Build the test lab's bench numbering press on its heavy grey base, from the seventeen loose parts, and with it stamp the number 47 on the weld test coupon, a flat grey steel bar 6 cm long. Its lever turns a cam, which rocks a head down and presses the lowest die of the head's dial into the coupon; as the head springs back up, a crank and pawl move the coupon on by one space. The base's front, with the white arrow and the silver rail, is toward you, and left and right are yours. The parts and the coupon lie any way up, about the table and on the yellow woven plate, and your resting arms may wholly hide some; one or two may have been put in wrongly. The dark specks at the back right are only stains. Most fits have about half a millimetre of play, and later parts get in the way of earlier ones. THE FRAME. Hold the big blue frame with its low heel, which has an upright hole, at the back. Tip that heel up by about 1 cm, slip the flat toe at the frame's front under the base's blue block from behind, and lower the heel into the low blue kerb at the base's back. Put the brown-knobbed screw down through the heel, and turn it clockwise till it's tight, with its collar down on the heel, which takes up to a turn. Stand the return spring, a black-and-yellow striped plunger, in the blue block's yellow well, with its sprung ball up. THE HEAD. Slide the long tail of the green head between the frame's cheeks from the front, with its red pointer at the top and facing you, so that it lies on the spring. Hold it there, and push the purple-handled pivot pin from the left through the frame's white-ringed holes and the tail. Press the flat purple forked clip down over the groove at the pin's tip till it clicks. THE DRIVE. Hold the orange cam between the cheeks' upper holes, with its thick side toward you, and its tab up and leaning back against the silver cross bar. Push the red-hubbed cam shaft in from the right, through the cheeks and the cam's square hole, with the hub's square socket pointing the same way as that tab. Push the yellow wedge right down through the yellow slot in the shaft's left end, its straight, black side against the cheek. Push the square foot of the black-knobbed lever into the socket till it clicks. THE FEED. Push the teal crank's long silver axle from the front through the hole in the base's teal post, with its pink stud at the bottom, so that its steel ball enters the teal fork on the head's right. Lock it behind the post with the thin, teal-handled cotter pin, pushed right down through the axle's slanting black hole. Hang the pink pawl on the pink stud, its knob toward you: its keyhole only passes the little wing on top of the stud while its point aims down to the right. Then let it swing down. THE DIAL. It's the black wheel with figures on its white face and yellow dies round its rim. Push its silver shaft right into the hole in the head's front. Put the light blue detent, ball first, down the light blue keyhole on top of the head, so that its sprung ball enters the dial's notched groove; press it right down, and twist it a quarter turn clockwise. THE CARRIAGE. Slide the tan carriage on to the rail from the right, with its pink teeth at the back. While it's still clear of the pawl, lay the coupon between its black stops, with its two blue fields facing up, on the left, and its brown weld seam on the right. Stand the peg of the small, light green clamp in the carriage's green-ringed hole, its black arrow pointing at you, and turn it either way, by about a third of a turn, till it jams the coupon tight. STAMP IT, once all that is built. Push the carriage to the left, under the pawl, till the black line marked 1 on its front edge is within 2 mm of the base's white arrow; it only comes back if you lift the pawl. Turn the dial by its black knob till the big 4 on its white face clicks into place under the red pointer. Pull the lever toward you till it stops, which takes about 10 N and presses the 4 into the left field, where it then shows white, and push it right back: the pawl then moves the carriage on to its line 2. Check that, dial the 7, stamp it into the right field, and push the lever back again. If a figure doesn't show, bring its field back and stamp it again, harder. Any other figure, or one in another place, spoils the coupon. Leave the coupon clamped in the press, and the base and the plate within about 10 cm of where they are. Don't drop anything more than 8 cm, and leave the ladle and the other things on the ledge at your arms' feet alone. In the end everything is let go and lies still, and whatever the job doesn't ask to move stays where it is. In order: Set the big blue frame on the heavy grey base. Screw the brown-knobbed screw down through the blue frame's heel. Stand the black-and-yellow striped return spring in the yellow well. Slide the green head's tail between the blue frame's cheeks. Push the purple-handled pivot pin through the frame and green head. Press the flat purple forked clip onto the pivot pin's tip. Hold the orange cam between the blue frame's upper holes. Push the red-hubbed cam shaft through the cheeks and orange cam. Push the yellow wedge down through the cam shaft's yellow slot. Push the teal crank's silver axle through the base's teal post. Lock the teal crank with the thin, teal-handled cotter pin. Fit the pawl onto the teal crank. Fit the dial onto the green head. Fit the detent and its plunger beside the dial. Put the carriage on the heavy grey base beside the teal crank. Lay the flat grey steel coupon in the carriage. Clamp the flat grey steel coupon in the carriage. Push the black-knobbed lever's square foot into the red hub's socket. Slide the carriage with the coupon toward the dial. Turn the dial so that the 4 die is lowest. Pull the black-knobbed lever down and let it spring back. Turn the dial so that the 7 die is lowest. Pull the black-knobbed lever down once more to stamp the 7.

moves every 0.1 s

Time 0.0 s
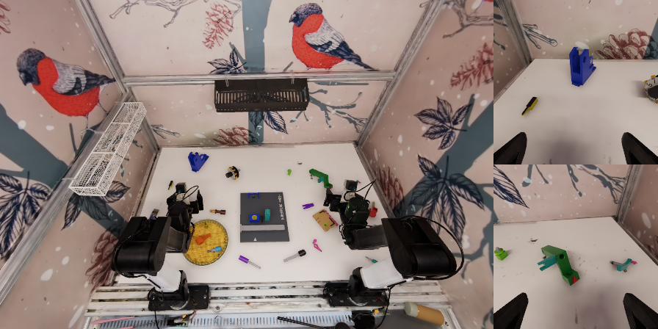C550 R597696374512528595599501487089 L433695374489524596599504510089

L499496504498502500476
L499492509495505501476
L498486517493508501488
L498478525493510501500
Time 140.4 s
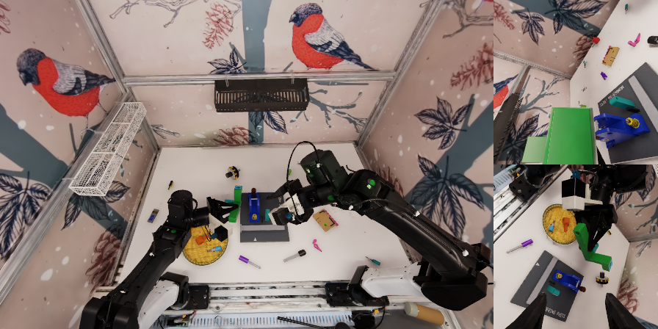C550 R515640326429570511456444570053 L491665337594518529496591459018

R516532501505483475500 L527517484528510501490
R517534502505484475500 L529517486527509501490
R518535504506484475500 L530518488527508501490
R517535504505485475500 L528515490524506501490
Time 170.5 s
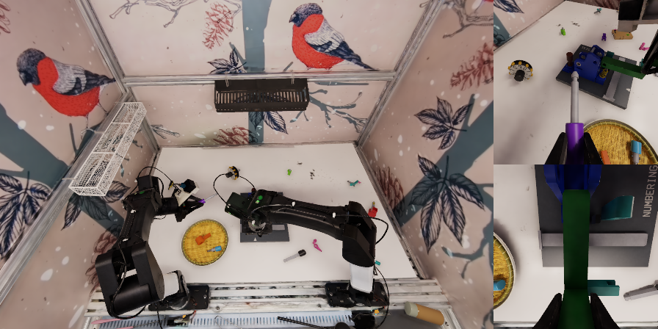C550 R507694331500598521600500499024 L455677350577552539545500411016

hold
hold
R500500502500500500508
R500500503
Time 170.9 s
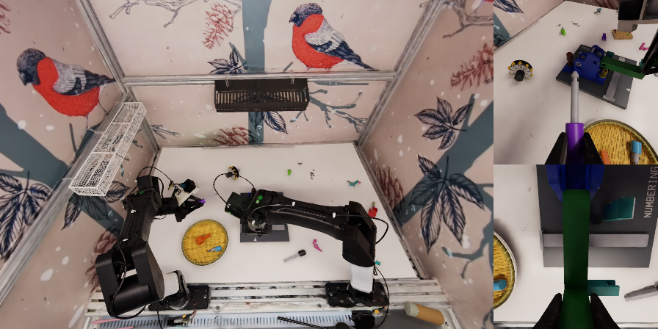C550 R506693331499598521600501500024 L455677350577552539545500411016

R500502505501500500500
R499503507503500500500
R499503510
R501503512
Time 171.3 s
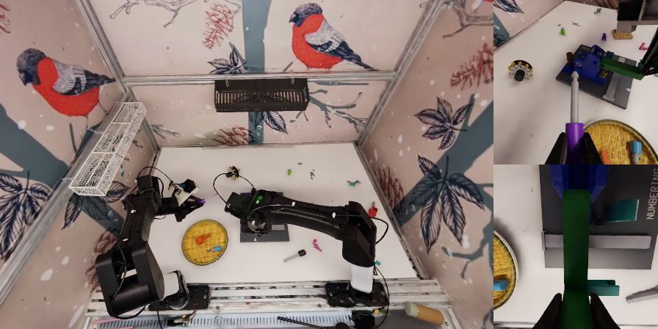C550 R506694331499598522600501500024 L455677350577552539545500411016

R501502514
R500502515
R499502512
R499502509
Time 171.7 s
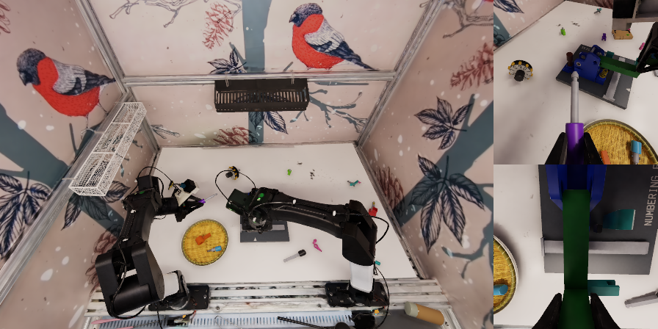C550 R506694334498597522600502501024 L455677350577552539545500411016

R499502507
R499502507
R499502506
R499503505
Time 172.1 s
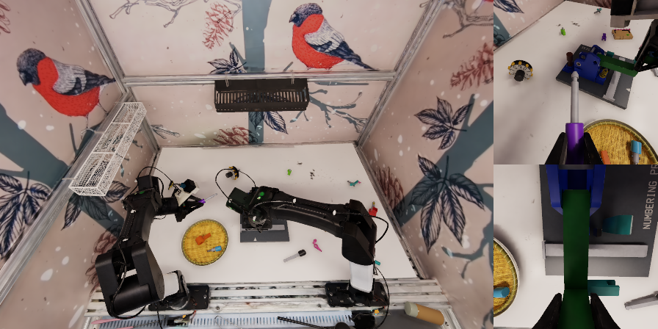C550 R506693335498597524600502500024 L455677350577552539545500411016

R499504502
R500504500
hold
hold
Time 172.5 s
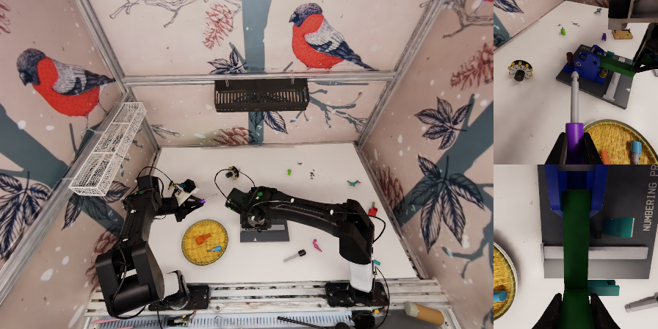C550 R506694336499597524600501500024 L455677350577552539545500411016

hold
R500500502
R500500505498500500500
R500500506
R500501507497500500500
R500502505496499500500
